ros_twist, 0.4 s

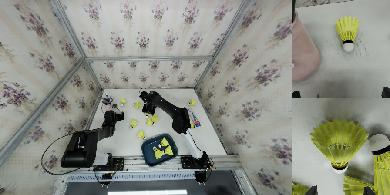R 361 24 75, 2 9 -100, -26 -96 -9, 49. L 380 300 78, 88 2 -47, -2 -100 -9, 89. Camera -58 53 791, 65 -2 -76, -2 -100 1

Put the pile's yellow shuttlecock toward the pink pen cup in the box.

right_twist: {linear: {x: 0.001, y: 0.004, z: -0.051}, angular: {x: 0.01, y: 0.01, z: 0.00}}
right_gripper: {position: 0.050}
left_twist: {linear: {x: 0.000, y: 0.000, z: 0.000}, angular: {x: 0.00, y: 0.00, z: 0.00}}
left_gripper: {position: 0.089}
